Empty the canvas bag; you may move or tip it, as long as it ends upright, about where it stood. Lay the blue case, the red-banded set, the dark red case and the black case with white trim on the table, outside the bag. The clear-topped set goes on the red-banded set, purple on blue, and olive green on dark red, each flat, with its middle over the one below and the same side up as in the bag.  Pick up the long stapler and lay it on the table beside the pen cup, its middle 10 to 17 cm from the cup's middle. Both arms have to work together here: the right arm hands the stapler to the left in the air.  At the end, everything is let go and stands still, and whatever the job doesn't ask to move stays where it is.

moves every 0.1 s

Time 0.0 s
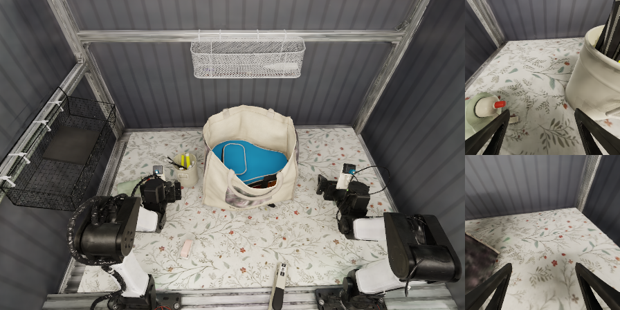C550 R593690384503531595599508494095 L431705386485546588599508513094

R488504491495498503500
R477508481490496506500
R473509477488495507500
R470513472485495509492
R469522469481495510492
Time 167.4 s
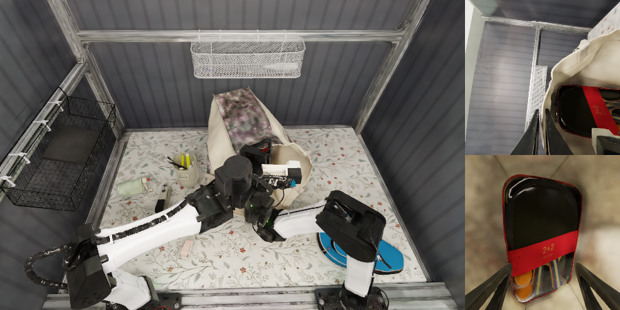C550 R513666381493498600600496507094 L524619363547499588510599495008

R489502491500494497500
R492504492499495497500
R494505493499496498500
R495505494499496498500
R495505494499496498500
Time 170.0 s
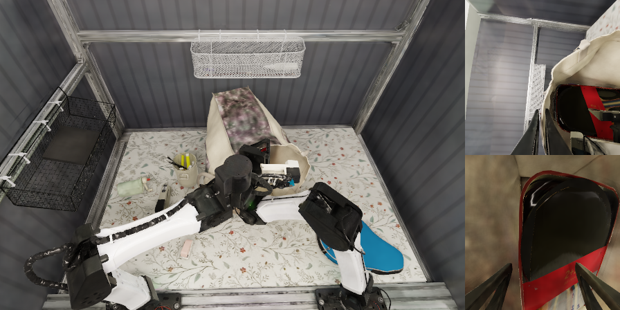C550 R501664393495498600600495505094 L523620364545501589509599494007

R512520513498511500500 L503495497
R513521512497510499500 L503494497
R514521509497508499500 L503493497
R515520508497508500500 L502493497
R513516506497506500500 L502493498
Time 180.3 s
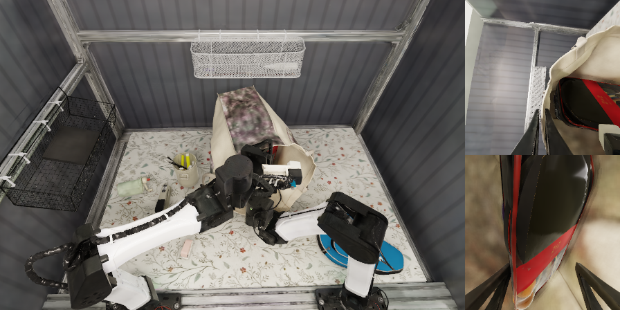C550 R519669379506502600599488494095 L525619363548500588509599494007

R469481497505487504500
R470480497505487504500
R471480497505488505500
R472480496505488506500
R473480496505489506500 L502500499
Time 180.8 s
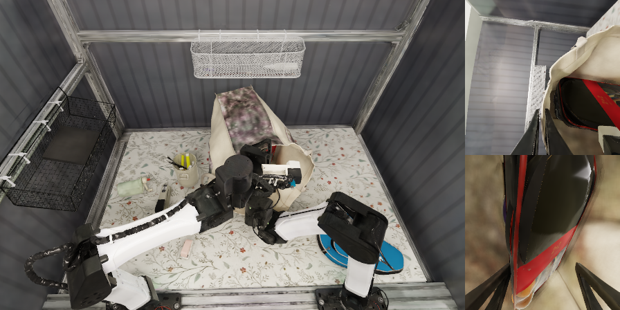C550 R518669379505502600599485496095 L524619363546501589509599495007

R473481496505489506500 L502500499
R473480496505489506500 L502500499
R473480496505489507500 L502499499
R475481496505489507500 L502500499
R478482497505490508500 L504500499
R483484498505492507500 L506499498500503498493
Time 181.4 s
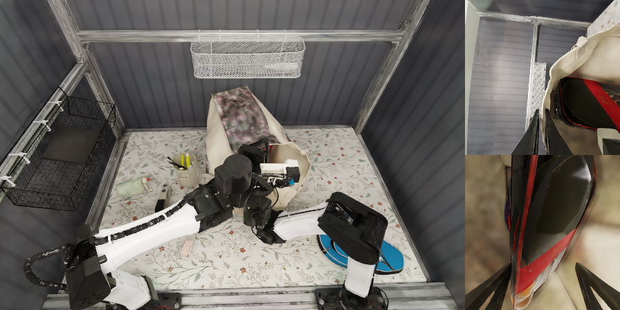C550 R515667379500501600599486500095 L522619364543501590508600495007

R487486499504494507500 L508499497500504497493
R491491498503495505500 L509499496500504497493
R494496499502496503500 L509499496500504497493
R497499499 L508499496500504497493
L508499497500504497493
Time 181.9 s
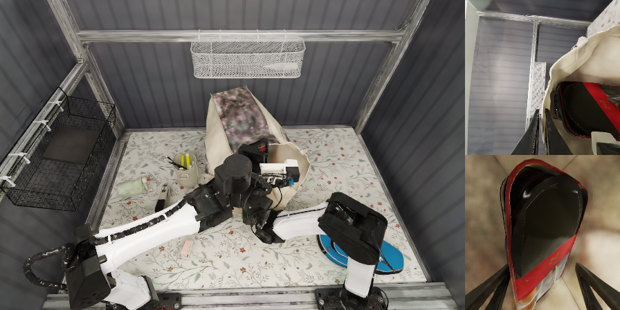C550 R512664379496497600600491504095 L522619364543501590508600495007

R501503499 L508499497500504497493
R501504500 L508499497500504497493
R501504500 L507499497500504497493
R501504499 L506499498500503497493
R501504499 L506499498500503497493
R501504500 L505499498500502497493
R501504500 L504499499500502498493
R501504500 L504498500
R501504499 L504498500
R501504500 L503498499
R501503500 L503499500
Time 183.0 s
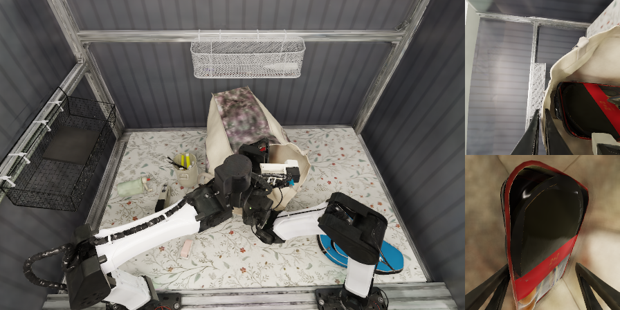C550 R512664379495497600600492505095 L522619364544501590508600495007

R500502500 L503498500
R500502500 L503498500
L502498500
L502498500
L502498500
L501498500
L501498500
L501497500
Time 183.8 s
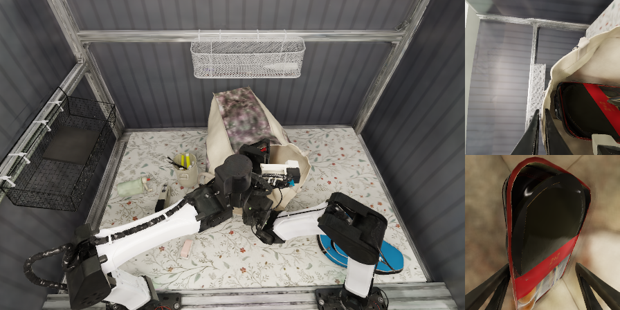C550 R512664379495498600599491505095 L523620364545502589508600494007

L500497500
L500497500
L500497500
R495499500499500501500 L500497500
R491499499499499502500 L500497500
R488498499499499503500 L500497501
R488495500500499504500 L500497500
R489492501500500505500 L500497500
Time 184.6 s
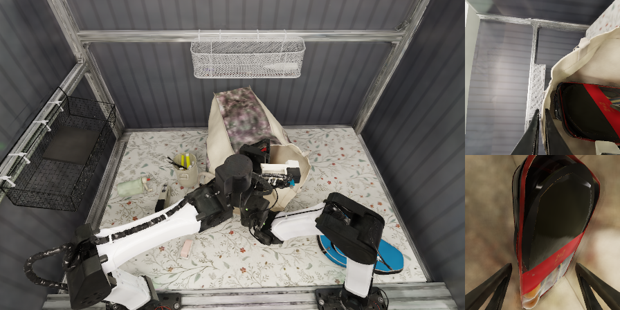C550 R509666378494500600599490506095 L523620364545502589508599494007

R490492501500500505500 L499497500
R489492500500500505500 L499497500
R490493500500500505500 L499497500
R491493500500500505500 L499497500
R494492501501501504500 L499497500
